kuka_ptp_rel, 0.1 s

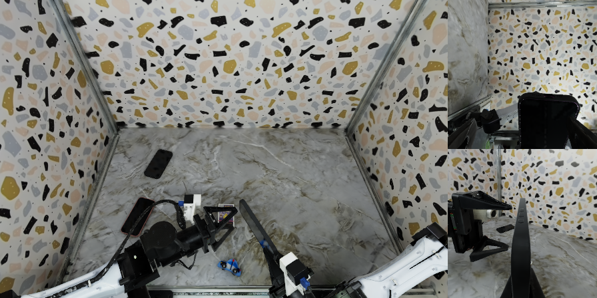R joints 117 55 35 4 88 13, 59 -55 288, 88 47 0, 47 -88 8, 10. L joints -59 39 24 12 2 -90, 143 37 278, 47 -88 -3, 1 -3 100, 92. Camera -138 62 889, 65 -1 -76, 0 -100 1

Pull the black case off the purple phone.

R: GRIP(0.0)
L: PTP_REL {A1 -0.06, A2 0.95, A3 0.21, A4 0.87, A5 -0.02, A6 0.13}
L: GRIP(92.7)
